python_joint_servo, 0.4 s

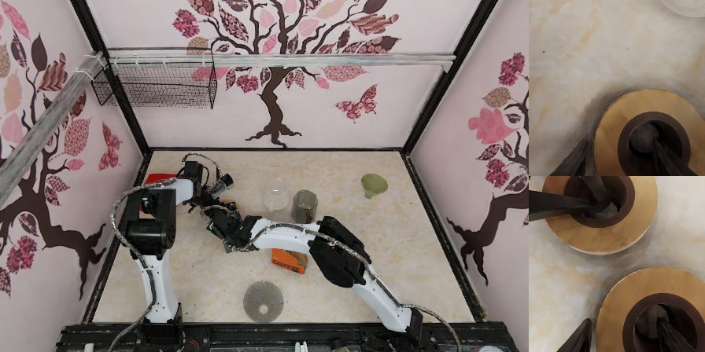R joints 63 137 106 -37 23 40, 308 144 24, 51 13 -85, 30 -95 4, 58. L joints -2 117 74 -27 25 45, 433 217 28, 30 -43 -85, -79 -61 3, 57. Camera -152 57 885, 65 0 -76, 0 -100 0
right.servo_j([1.092, 2.397, 1.858, -0.648, 0.400, 0.699])
right.gripper.move(0.058)
left.servo_j([-0.043, 2.034, 1.286, -0.473, 0.442, 0.790])
left.gripper.move(0.057)

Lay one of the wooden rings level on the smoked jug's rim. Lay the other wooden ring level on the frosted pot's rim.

right.servo_j([1.091, 2.403, 1.874, -0.640, 0.390, 0.697])
right.gripper.move(0.045)
left.servo_j([-0.047, 2.032, 1.279, -0.430, 0.435, 0.764])
left.gripper.move(0.044)
